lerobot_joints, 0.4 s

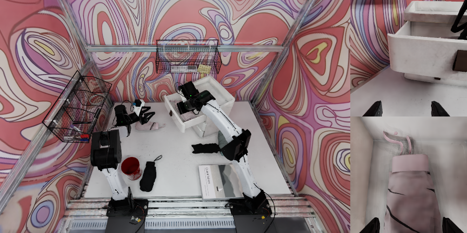R joints 35 136 149 -67 8 7, 484 9 225, 56 22 -80, 42 -91 5, 63. L joints 6 111 63 37 63 9, 484 213 194, 56 -82 -9, -83 -56 1, 48. Camera -131 68 882, 64 0 -77, -1 -100 0
{"right_j1.pos": 35.3, "right_j2.pos": 135.8, "right_j3.pos": 148.9, "right_j4.pos": -67.4, "right_j5.pos": 8.3, "right_j6.pos": 7.0, "right_grip.pos": 71, "left_j1.pos": 6.2, "left_j2.pos": 110.8, "left_j3.pos": 62.7, "left_j4.pos": 36.5, "left_j5.pos": 62.6, "left_j6.pos": 9.1, "left_grip.pos": 53}

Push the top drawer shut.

{"right_j1.pos": 36.8, "right_j2.pos": 132.0, "right_j3.pos": 153.1, "right_j4.pos": -74.7, "right_j5.pos": 10.2, "right_j6.pos": 7.8, "right_grip.pos": 72, "left_j1.pos": -6.2, "left_j2.pos": 110.8, "left_j3.pos": 57.1, "left_j4.pos": 48.3, "left_j5.pos": 57.0, "left_j6.pos": 3.4, "left_grip.pos": 54}
